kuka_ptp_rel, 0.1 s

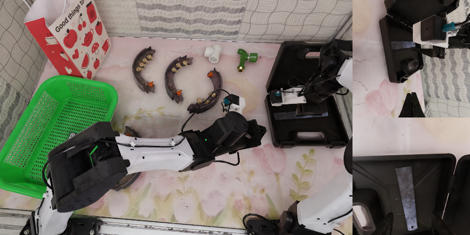R joints -16 105 76 -51 -3 -105, 361 -395 74, 15 0 -99, 99 0 15, 50. L joints -65 126 80 23 -1 -69, 258 -251 116, 39 -84 -38, -16 -47 87, 0. Camera -3 -23 711, 45 2 -89, 1 -100 -2

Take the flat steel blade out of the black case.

R: PTP_REL {A1 0.01, A2 0.02, A3 0.06, A4 -0.05, A5 0.00, A6 0.01}
R: GRIP(49.7)
L: PTP_REL {A1 0.01, A2 -0.06, A3 -0.03, A4 -0.02, A5 0.01, A6 0.01}
